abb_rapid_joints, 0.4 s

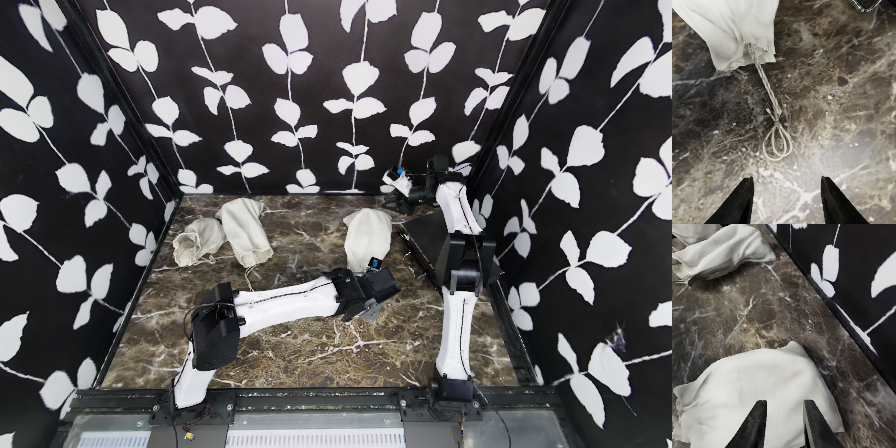R joints -3 135 129 -60 -52 -60, 539 -213 180, 32 76 -57, 92 -39 -2, 25. L joints -69 119 102 -52 -18 -39, 228 -123 116, 40 -19 -89, -44 -90 0, 49. Camera -120 -39 877, 63 -1 -77, -1 -100 1
T_ROB_R: MoveAbsJ [-3.1,135.3,129.4,-60.2,-51.7,-59.5], vmax, fine, tool0;
T_ROB_R: g_MoveTo 24.8;
T_ROB_L: MoveAbsJ [-68.6,119.4,101.7,-51.7,-18.4,-38.8], vmax, fine, tool0;
T_ROB_L: g_MoveTo 49.1;

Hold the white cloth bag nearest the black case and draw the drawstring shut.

T_ROB_R: MoveAbsJ [-3.1,135.5,129.4,-60.2,-51.7,-59.5], vmax, fine, tool0;
T_ROB_R: g_MoveTo 24.4;
T_ROB_L: MoveAbsJ [-68.6,119.6,101.7,-52.1,-18.0,-38.6], vmax, fine, tool0;
T_ROB_L: g_MoveTo 50.1;
